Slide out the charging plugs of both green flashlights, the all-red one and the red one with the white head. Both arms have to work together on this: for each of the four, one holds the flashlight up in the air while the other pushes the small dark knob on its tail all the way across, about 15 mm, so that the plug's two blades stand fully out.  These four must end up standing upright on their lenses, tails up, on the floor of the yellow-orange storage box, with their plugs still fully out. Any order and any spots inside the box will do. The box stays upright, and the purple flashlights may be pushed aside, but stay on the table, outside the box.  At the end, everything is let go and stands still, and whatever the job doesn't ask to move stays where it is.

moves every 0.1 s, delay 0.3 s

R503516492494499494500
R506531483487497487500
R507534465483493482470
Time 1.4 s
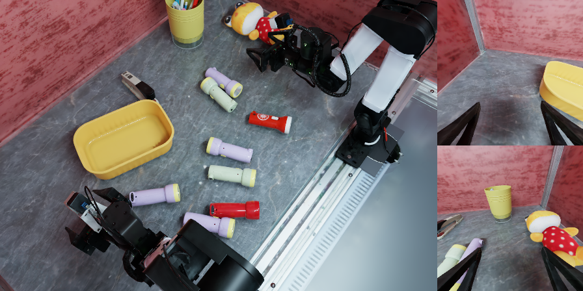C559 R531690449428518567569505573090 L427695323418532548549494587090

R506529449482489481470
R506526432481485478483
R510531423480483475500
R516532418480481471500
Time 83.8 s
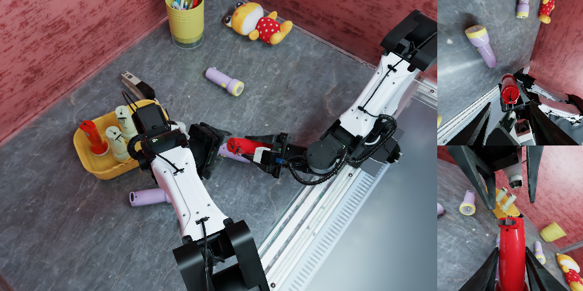C559 R518686360408516536519438576036 L507675353563559550532421553055

hold
hold
hold
hold
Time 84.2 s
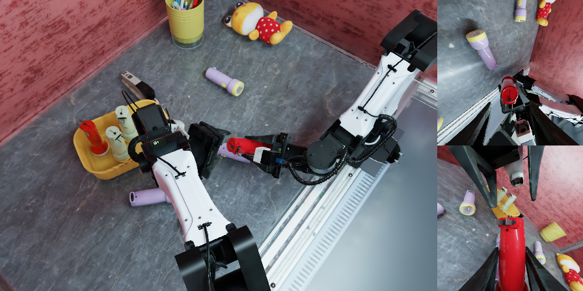C559 R518686360408516536519438576036 L507675353561560553533421551055

hold
L502501500
L504502501500503500500
L507504502500504500500
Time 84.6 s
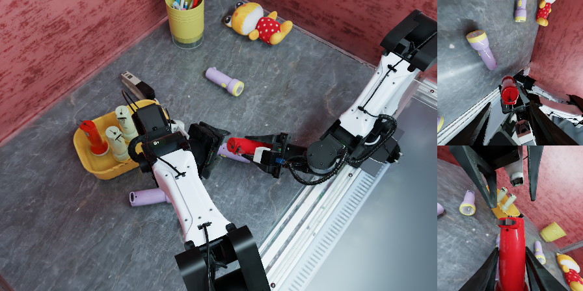C559 R518686360408516536519438576036 L507675353561560553534421551055

L508506503500505501500
L513512508497507499500
L517519512494508498500
L516520514494507498500
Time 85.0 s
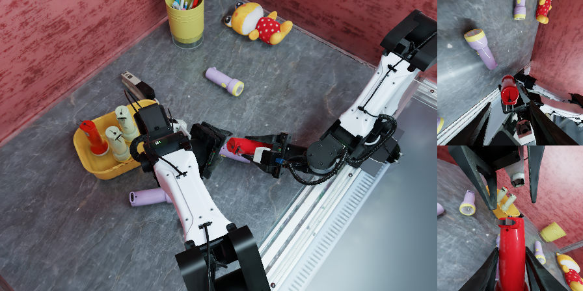C559 R518686360408516536519438576036 L508675353561560552536421549055

L512513513496506498500
L505504510499503499500
L500500509
L499499507
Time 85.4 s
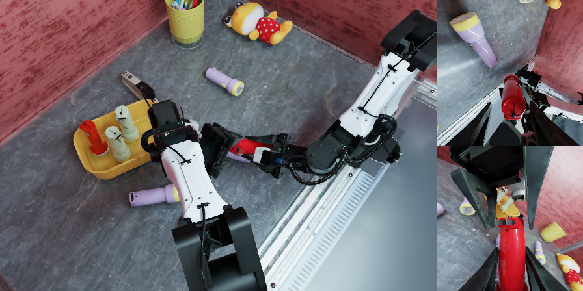C559 R518686359408516536518438576036 L514681355567561543539423551055

L499499506
L499499506499500499460
L499500506499500499460
L500500504499500499463
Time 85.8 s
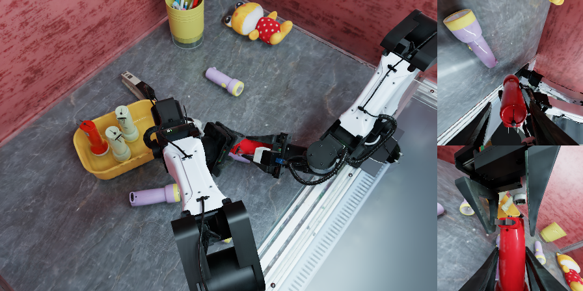C559 R518686359408516536518438576036 L514681356567561541539423550055

L500501502499499500466
L500500501499499500466
L500500501499499500466
hold
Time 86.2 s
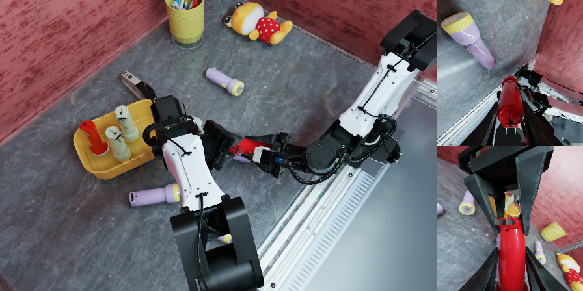C559 R518687360408517536519438576036 L514681357568561541540423550035

hold
R501499499501499500526
R501499499501499500526
R501500499501499500524
hold
L500497500
R501502501 L500497500
